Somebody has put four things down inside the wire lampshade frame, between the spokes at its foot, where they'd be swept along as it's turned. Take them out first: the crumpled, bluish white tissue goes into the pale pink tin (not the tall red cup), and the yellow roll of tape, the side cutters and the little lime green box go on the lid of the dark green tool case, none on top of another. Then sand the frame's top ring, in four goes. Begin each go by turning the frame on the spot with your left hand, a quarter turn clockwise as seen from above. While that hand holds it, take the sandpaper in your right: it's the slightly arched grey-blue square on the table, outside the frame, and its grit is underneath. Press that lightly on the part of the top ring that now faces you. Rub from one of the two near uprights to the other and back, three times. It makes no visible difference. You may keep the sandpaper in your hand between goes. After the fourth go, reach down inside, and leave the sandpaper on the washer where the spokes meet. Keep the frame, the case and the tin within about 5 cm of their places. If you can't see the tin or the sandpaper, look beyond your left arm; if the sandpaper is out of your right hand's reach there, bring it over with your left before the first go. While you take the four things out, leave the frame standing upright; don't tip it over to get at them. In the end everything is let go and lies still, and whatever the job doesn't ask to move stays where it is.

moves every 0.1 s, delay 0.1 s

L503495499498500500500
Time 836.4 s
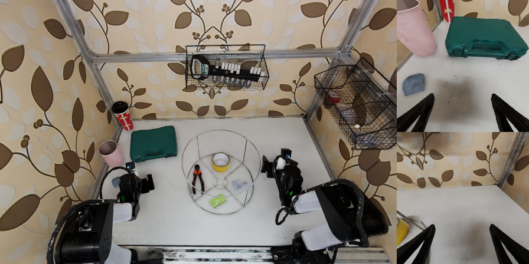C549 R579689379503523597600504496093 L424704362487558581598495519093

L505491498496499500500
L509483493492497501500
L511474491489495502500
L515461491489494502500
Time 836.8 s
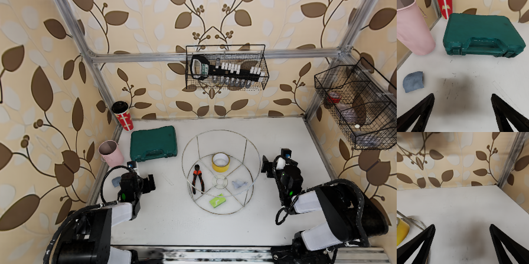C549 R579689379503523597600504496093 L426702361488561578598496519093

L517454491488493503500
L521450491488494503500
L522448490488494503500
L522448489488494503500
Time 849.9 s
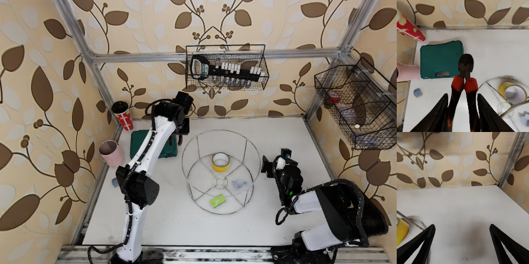C549 R579689379503523597600504496093 L468661396484586548599514509047

L484499536510497497490
L487497530510498497490
L487502531509497498490
L488505532509497498490
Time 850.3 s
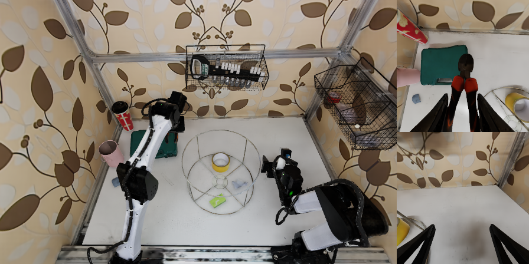C549 R579689379503523597600504496093 L462666404482585549598513513047

L487510536509497498490
L490504530509498499490
L488503530510497499490
L489502530511497498490
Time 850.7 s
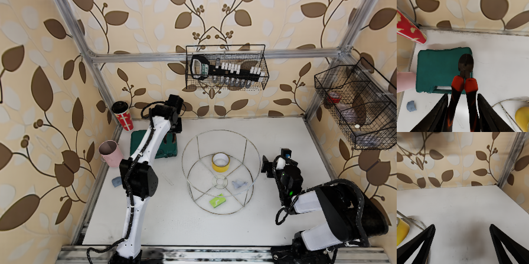C549 R579689379503523597600504496093 L458675411480585548598514516047

L487509534510497499490
L489508528508497499490
L489513526507497500490
L490510526508497500490
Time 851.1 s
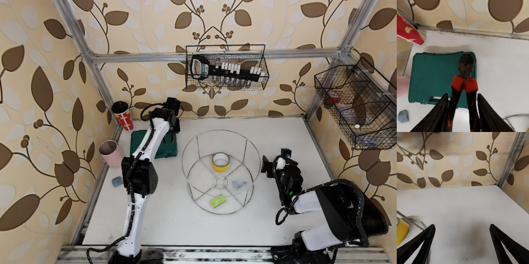C549 R579689379503523597600504496093 L454684417478585549597514519047

L491507528510497499490
L492502524510498499490
L493504519508498500490
L495502515507499500490
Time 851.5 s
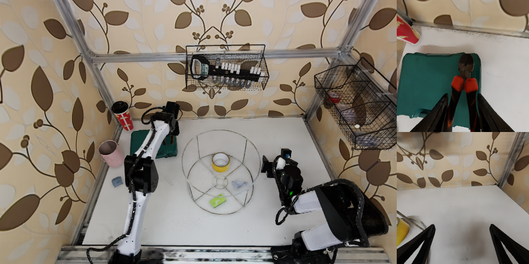C549 R579689379503523597600504496093 L451693421477584549597514521047

L497501514507499500490
L497503513506499500490
L497501512506499500490
L496498511506499500490
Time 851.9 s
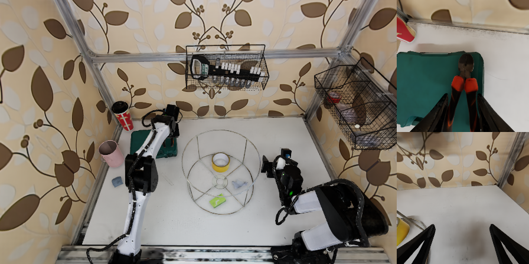C549 R579689379503523597600504496093 L451697422477584548597514521047

L496495509506499500490
L497494508506499500490
L497492508506499500490
L498493506505499500490
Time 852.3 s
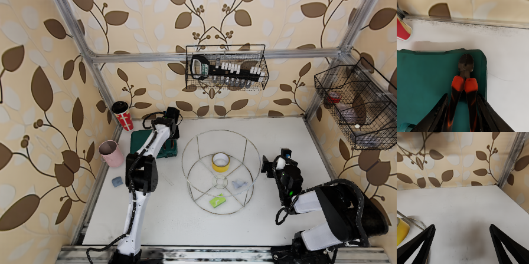C549 R579689379503523597600504496093 L450701422477584548597514521047

L498495504504499500490
L498495503503499499490
L499495503
L499495503
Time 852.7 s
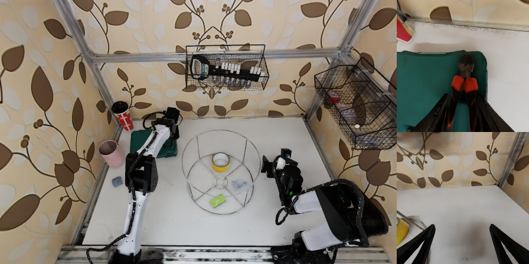C549 R579689379503523597600504496093 L450701423476583550596515522047

L499495503
L499495503
L499495503
L499495503
L499495502
L499495502
L499495502
L499496501
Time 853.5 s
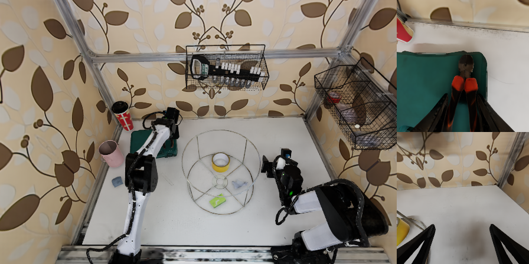C549 R579689379503523597600504496093 L450701423476583550596514522047

L500496501
L500496500
L500496500
L500496500
L500496500500500500520
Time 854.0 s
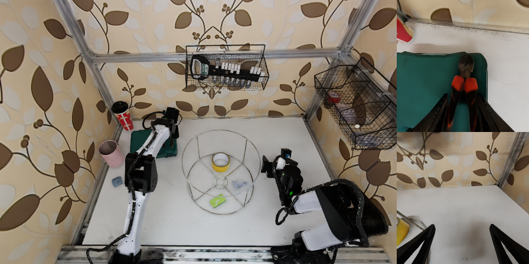C549 R579689379503523597600504496093 L450701424476583551596514522047

L500496500500500500520
L500496500500500500519
L501496500
L502496500
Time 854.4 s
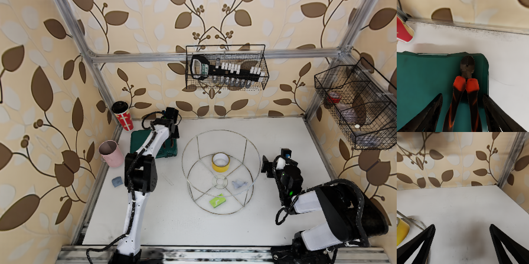C549 R579689379503523597600504496093 L449701424476583551596513523066

L502496500
L502497500
L503492497
L504486495
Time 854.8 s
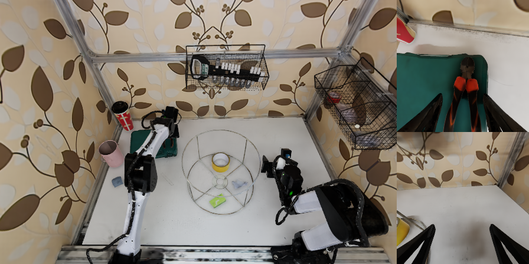C549 R579689379503523597600504496093 L449700424476583551596513523066

L509469494502504500500
L513454493505507498500
L519439483510513497500
L526431473514518496500
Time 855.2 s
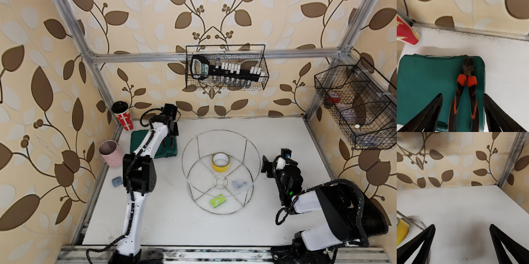C549 R579689379503523597600504496093 L450692422478582552597512522066

L529437460517523496500
L531442459521525495500
L527457463519524496495
L525466471518522497495
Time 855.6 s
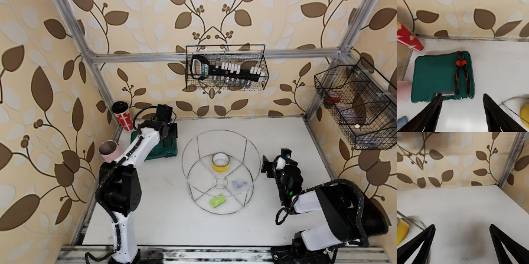C549 R579689379503523597600504496093 L455672403495575566600505502064

L523473476516520498500
L520483482512516499500
L520482479512515499500
L520479476512516498500
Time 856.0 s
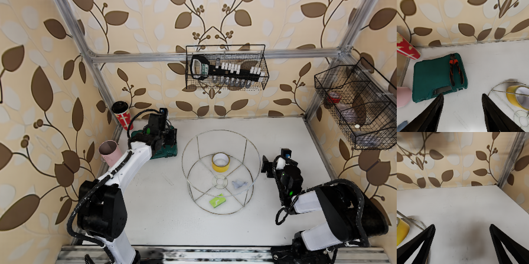C549 R579689379503523597600504496093 L459665395506568573599503490062

L521479468512517498500
L518480477511514499500
L520481477511515499492
L522485474511516500492
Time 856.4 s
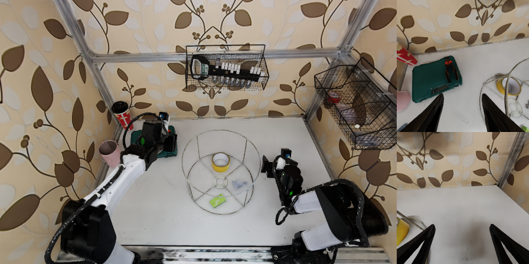C549 R579689379503523597600504496093 L462659385516560578598502478060

L523489466510517500495
L528488464510519501494
L532487466510520501495
L532491472509519502500
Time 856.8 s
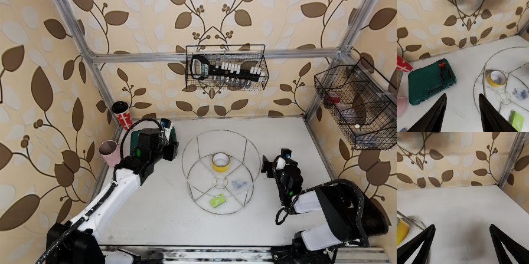C549 R579689379503523597600504496093 L467655374528554579594503465051

L537500476505520504495
L541506480503521505495
L541510483501520506500
L542515487499520507500
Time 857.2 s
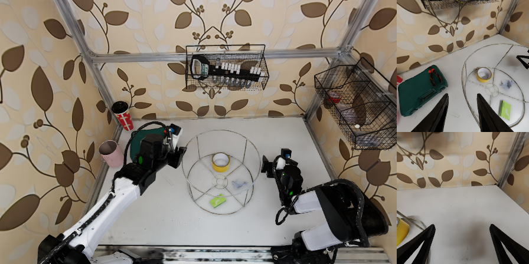C549 R579689379503523597600504496093 L478652366541551576585507449045

L544521492497520508500
L543522496496519507500
L543524500495519507500
L543524503494519507500
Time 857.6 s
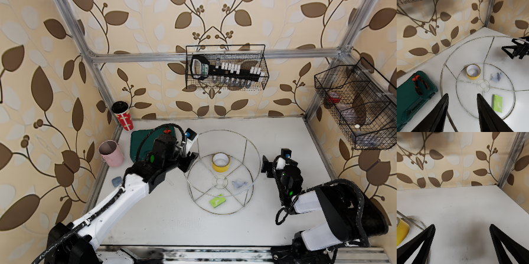C549 R579689379503523597600504496093 L489657363550557565575510434045

L543525505494519507500
L541530506493519507500
L539534506492519507500
L538536508492519507500
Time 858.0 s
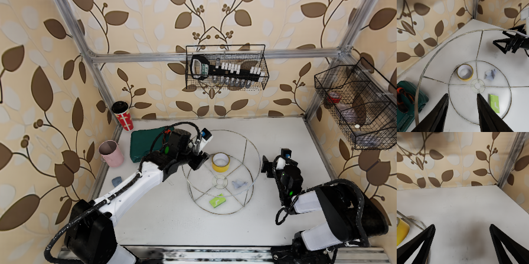C549 R579689379503523597600504496093 L501663367555564553563509423045

L530529504494515505500
L528532503494515504500
L527535504494514504500
L532539509494515504500
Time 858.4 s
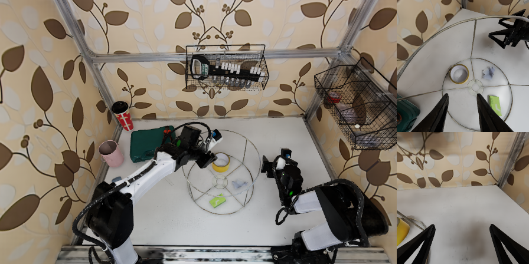C549 R579689379503523597600504496093 L509671370558570542553507415045

L526535505494513504500
L524537503494512503500
L521535503495511503500
L522534505496511502500
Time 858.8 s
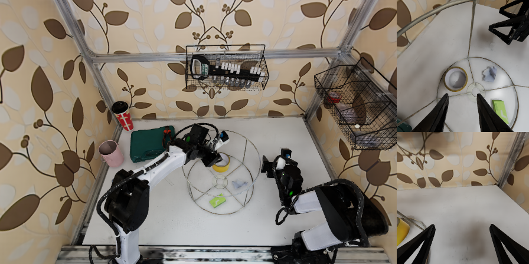C549 R579689379503523597600504496093 L515680374558574533545504411045

L520535503495510502500
L516529499496509501500
L513525498497507501500
L512522497497506501500
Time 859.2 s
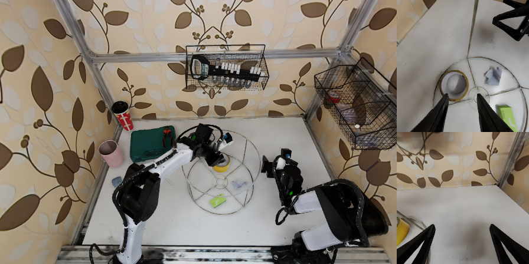C549 R579689379503523597600504496093 L519687377558577527540502409045

L512522498498505501500
L511523498497505501500
L510523497497505501500
L510522498498505500500
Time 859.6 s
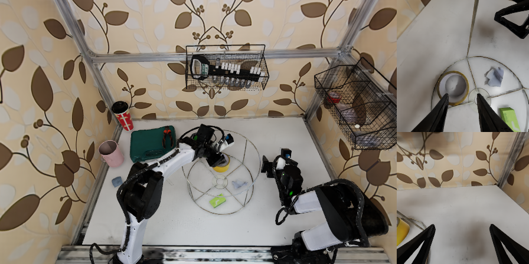C549 R579689379503523597600504496093 L520690378558577526539501408045

L510522498498504500500
L510521498498504500500
L510518498498504500500
L510515498499504499500
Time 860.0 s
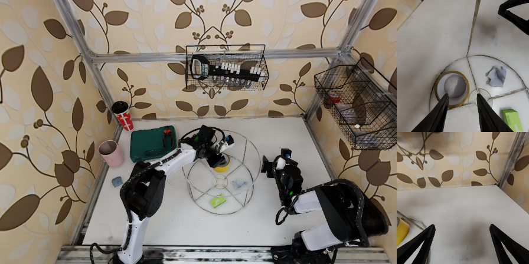C549 R579689379503523597600504496093 L520693378557578524539500408045

L509512497499504499500
L509512496499504499500
L509512496499504499500
L509512496499504499500
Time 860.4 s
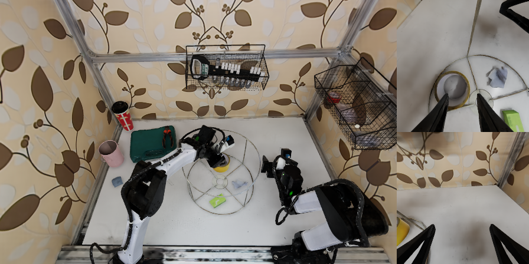C549 R579689379503523597600504496093 L521693378557578524539500408045

L507511497499504500500
L504507498
L502502500
L501498501
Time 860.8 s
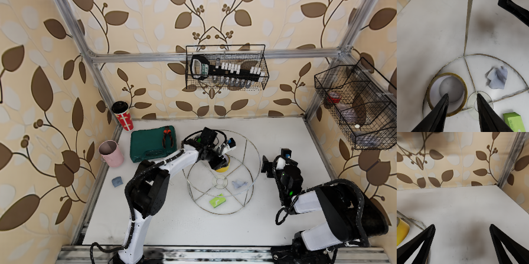C549 R579689379503523597600504496093 L522697377558579521536499407045

L500497501
hold
hold
hold
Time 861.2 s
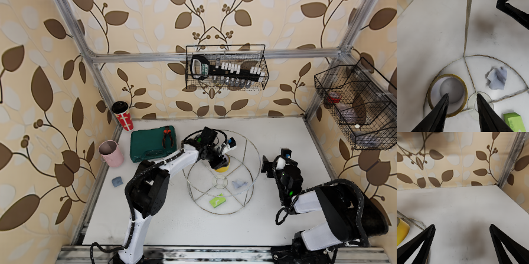C549 R579689379503523597600504496093 L523696377559578521535499406045

L503504502501499499500
L506507504502499498500
L508516504
L509527501
L507536499
L505540497497498502500
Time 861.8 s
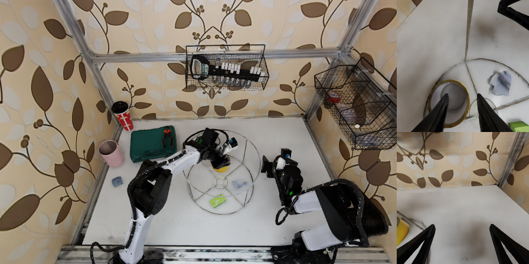C549 R579689379503523597600504496093 L526698379561576523534502406045

L502530498497498502500
L500524498497497502500
L498521498497497502500
L498518498498497502500
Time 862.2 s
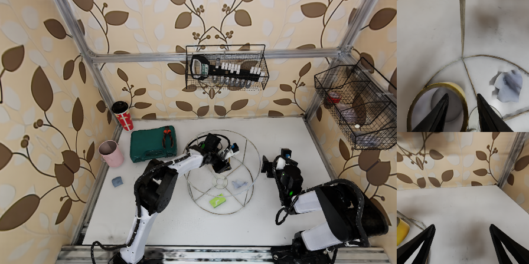C549 R579689379503523597600504496093 L527706378560577522533500406045

L497517497497497502493
L496514496497497502493
L495512497498497502486
L495511497498498502486
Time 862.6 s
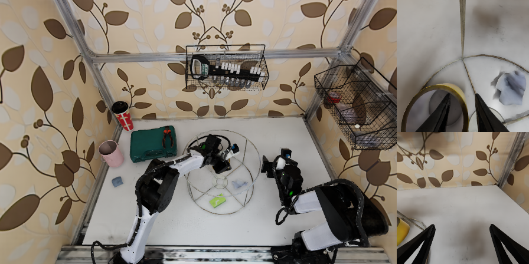C549 R579689379503523597600504496093 L528708378560577521534500406037

L495511497498497502486
L496509498498498502486
L497506499499498502486
L498504499499499501489
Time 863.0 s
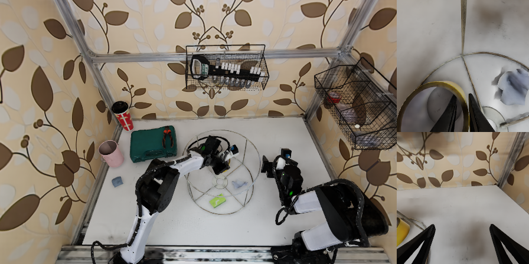C549 R579689379503523597600504496093 L527709378559577522535499406017

L498504499499499501490
L498504498499500501494
L498504498499500501494
L498500498499500501494
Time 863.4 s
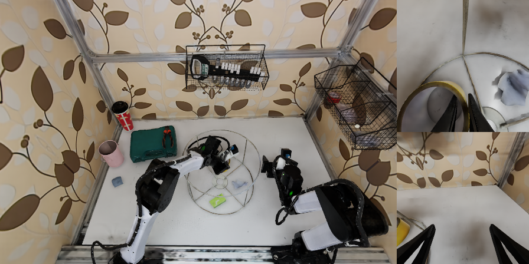C549 R579689379503523597600504496093 L527709378559577522536499407017

L497496498
L495490497
L493483496
L493483496
L494484496
L494484497
L495484498
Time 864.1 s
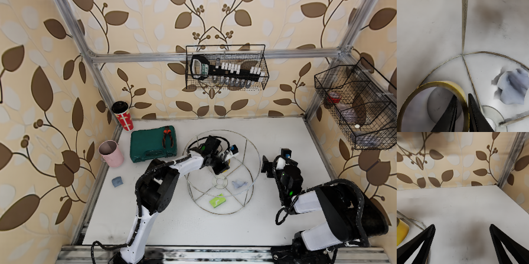C549 R579689379503523597600504496093 L527709378559578521536499407017

L495484498
L495484498
L497484499
L500485501
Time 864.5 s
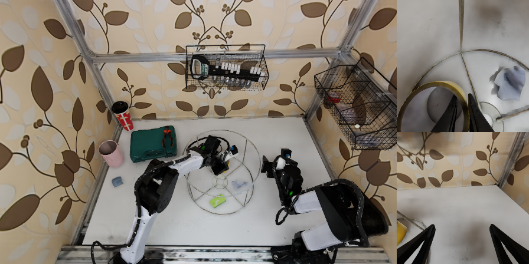C549 R579689379503523597600504496093 L526709376557580519536497407017

L503486504503501498490
L504487506504501497490
L505489506504500497490
L505491506504500497490
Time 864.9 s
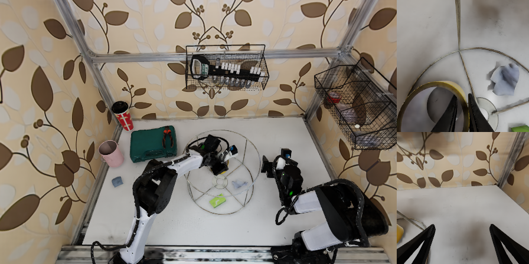C549 R579689379503523597600504496093 L525708375556580518536496407016

L504492506503500498490
L504494505503500498490
L503497503
L502497503
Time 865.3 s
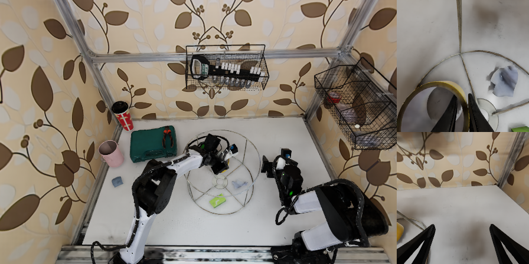C549 R579689379503523597600504496093 L526706376558579520536498407016

L501498502
hold
hold
hold
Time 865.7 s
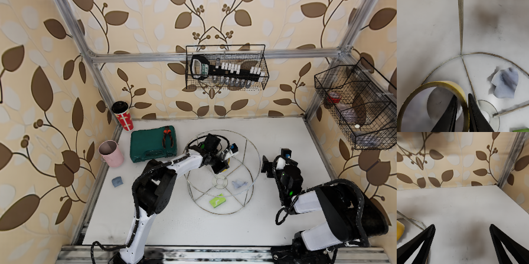C549 R579689379503523597600504496093 L526705377558578521535499407016

L498493499
L496486499500498501490
L490472497500493503490
L484462495500489506490
L479450491501484506490
L475443488502481507490
